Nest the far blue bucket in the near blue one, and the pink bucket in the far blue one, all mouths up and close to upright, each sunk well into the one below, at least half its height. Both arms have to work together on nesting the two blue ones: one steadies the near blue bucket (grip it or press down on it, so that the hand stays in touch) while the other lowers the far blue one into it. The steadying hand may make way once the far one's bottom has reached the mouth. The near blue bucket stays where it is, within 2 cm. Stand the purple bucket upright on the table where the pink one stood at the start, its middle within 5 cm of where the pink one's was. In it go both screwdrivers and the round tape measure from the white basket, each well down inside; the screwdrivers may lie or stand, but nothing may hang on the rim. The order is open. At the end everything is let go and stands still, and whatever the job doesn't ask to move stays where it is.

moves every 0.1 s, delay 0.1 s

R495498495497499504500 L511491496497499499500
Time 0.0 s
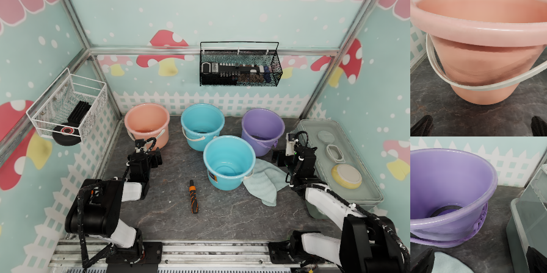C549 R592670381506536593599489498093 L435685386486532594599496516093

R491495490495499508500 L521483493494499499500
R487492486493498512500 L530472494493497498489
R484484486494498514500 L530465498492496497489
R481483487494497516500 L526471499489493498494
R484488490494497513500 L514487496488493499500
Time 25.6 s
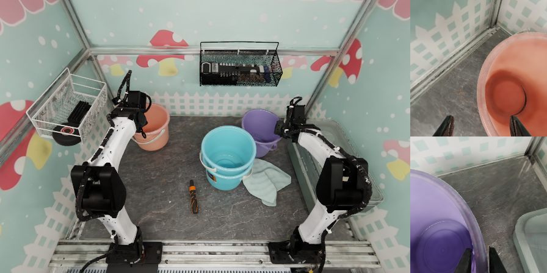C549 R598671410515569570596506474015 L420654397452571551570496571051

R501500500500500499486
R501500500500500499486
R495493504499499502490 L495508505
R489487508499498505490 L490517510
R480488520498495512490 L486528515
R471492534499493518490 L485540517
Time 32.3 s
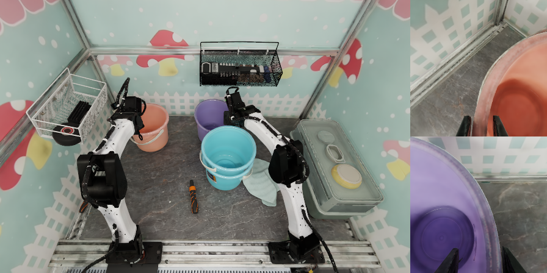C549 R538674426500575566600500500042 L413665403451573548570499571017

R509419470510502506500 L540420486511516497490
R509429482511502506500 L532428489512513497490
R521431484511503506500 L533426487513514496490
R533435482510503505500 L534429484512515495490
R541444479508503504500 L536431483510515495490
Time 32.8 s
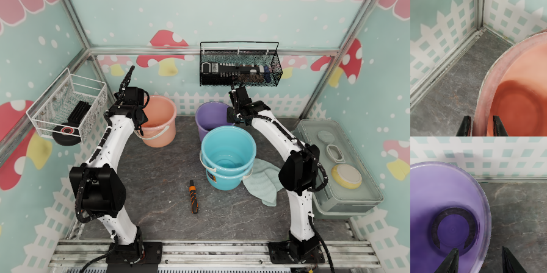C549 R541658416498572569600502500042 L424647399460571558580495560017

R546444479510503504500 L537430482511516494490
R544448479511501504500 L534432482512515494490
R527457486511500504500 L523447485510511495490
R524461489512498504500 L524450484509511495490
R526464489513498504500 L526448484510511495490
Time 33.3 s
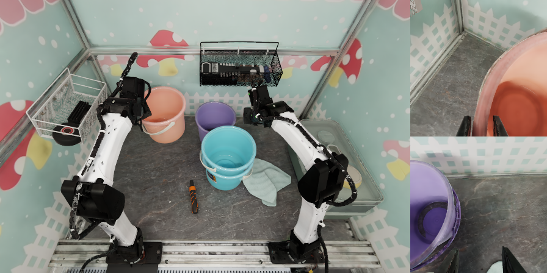C549 R557650407502572570600500497042 L434632394472569567588490547017

R535466484513498503500 L531441482511513494490
R528460490514499504500 L525447485511511494490
R526456491516498504500 L525447483511511494490
R526459491516497504500 L527449481510512494490
R532466485514497503500 L532444478510514494490
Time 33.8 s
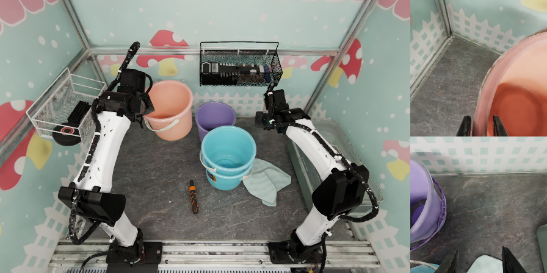C549 R570649400502570571600500497042 L443619389482567572592485536017

R526466491514498503500 L526452483510511494490
R525463490515498503500 L528459483509511495490
R525465489515497502500 L532468482506512496490
R532468484514496502500 L539464479507514496490
R526466490514497502500 L530466484508511495490
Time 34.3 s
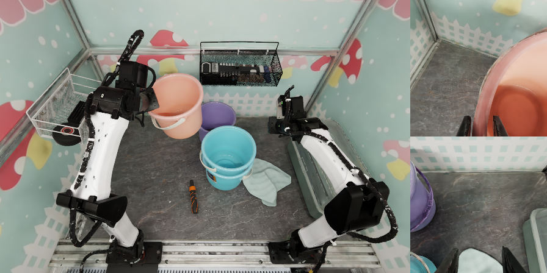C549 R584649393504568573600499496042 L454608383494563577596482523017

R519465493515497502500 L530471484507511495490
R513467494514496501500 L534476482506511496490
R515471491513496501500 L541474479507513496490
R514470494513498501500 L533475484508510495490
R507469499513498501500 L529477485508508496490
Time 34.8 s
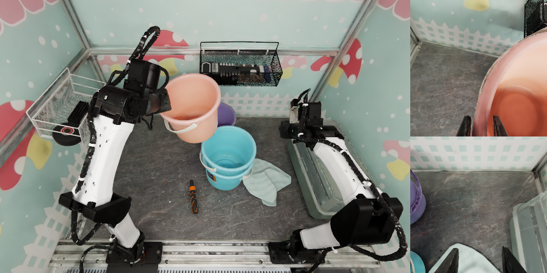C549 R591648389503566575600499497042 L468605378505562578598481509017

R499469503513497502500 L530477484508507496490
R498470503512497502500 L537477481508508496490
R498471503512498502500 L529477484508507495490
R499472502511499502500 L527480487507506495490
R500474502510499501500 L525483490507504495490
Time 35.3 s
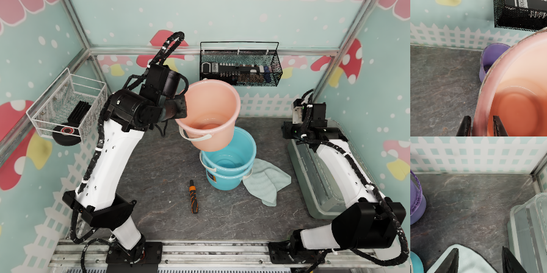C549 R590645389501563578600500499042 L480605372512562578599483498017

R501481502507500501500 L528484491507504495490
R501490502504500500500 L529485491506505495490
R500497502 L521486496506503494490
L516485498506502494490
L514483498506501494490
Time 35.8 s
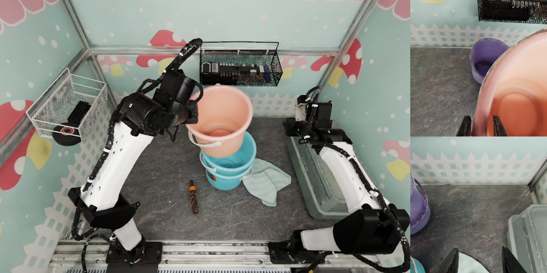C549 R590640390501557582600500499042 L489606369515562577599486491017

L514482498506502493490
L514483498506502493490
L512481498506501493490
L511480497506501492490
L512481498506501492490
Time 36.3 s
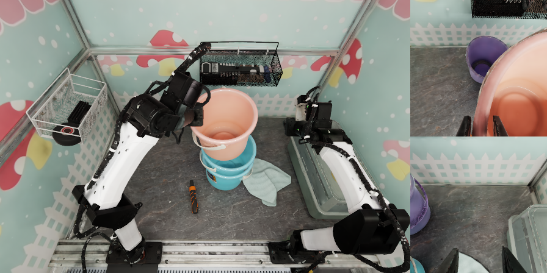C549 R590640390501557582600500499042 L493607368516562577599488489017

L510481498506501493490
L507479498506501492490
L505479499506500492490
L503478500506500492490
L503478500506500492490
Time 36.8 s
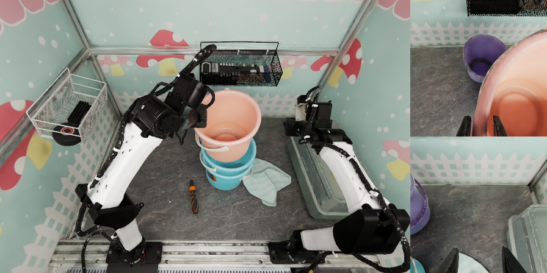C549 R590640390501557582600500499042 L494608368517562576599488488017

L503478499506500492490
L503479499506500492490
L502481499506500493490
L502485499505500494490
L499488498504500496490
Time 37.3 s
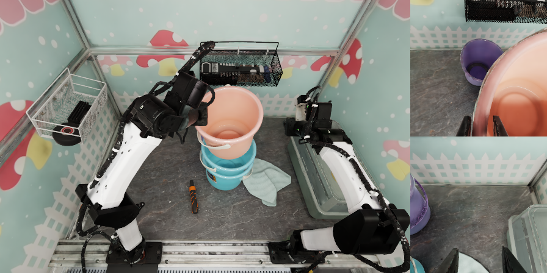C549 R590640390501557582600500499042 L496605368519559578598484488017

L498491497502500497490
L497494497
L498498498
hold
hold
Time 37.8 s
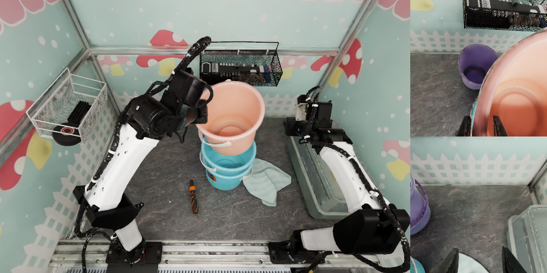C549 R590640389501557582600500499042 L496602368521556580597481487017

hold
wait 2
L499502499
L499502500
L500502500
hold
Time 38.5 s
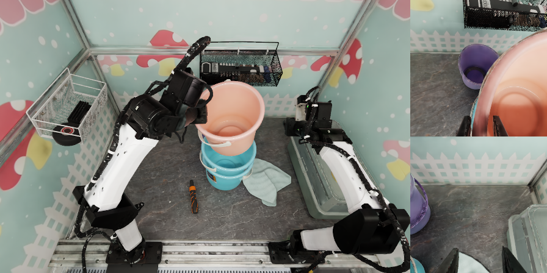C549 R590640390501558582600500499042 L495602368521557580597482487017

L501502500
L501502501
L504511504498501504490
L508521506496501507490
L512535509494501511490
L515549513491501514490
L515558514491501515490
L513558515492501513490
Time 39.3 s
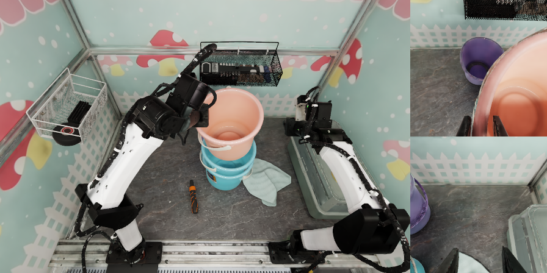C549 R590640390501558582600500499042 L497612369516564575599489488017

L510553512495500509490
L506540509499500506490
L502526506501500503490
L500516503
L500510502503500501490
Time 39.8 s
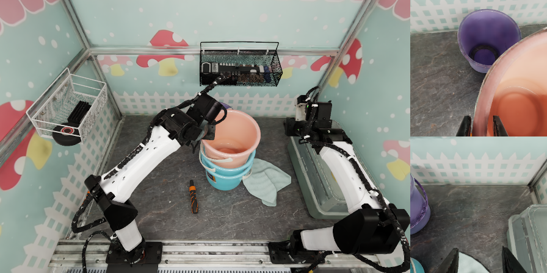C549 R590640390501558582600500499042 L501630372511570570599496488017

L500512502502500502490
L501510502502500503490
L501511502502500503490
L501509502
L501508502
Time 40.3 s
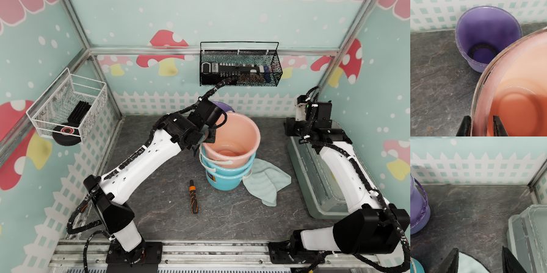C549 R590640390501558582600500499042 L502635372511570570599497488017

L501507501
L501507501
L501507501
L501506502
L501505502
